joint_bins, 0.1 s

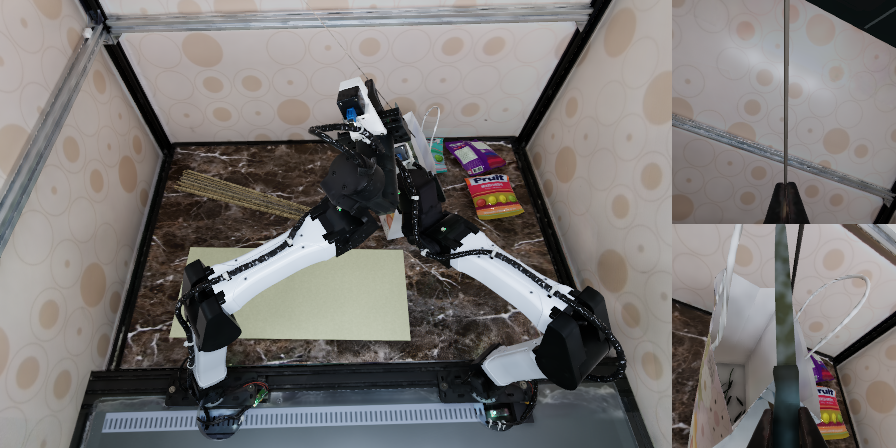R joints 37 80 64 -9 44 -12, 392 -156 294, 94 -16 -31, 0 -88 48, 17. L joints -61 107 111 32 -58 7, 351 -33 555, 95 4 32, -9 -92 39, 0. Camera -172 27 985, 53 -1 -85, -1 -100 0

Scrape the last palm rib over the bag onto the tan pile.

127 129 126 130 127 128 0 127 127 130 124 127 128 0
